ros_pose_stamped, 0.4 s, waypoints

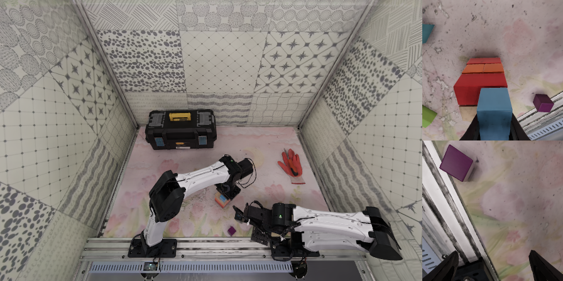R 66 -145 84, 15 7 -99, 94 -32 12, 81. L 198 -15 114, -1 0 -100, -72 -70 0, 28. Camera -117 61 903, 63 -1 -78, -1 -100 1
right_pose: {position: {x: 0.0661, y: -0.1451, z: 0.0839}, orientation: {x: 0.807, y: 0.585, z: 0.082, w: 0.013}}
right_gripper: {position: 0.0813}
left_pose: {position: {x: 0.1977, y: -0.0152, z: 0.1137}, orientation: {x: 0.921, y: -0.390, z: -0.002, w: 0.001}}
left_gripper: {position: 0.0282}

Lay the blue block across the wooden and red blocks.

right_pose: {position: {x: 0.0660, y: -0.1454, z: 0.0838}, orientation: {x: 0.807, y: 0.585, z: 0.082, w: 0.013}}
right_gripper: {position: 0.0819}
left_pose: {position: {x: 0.1979, y: -0.0156, z: 0.1131}, orientation: {x: 0.920, y: -0.391, z: -0.001, w: 0.002}}
left_gripper: {position: 0.0229}
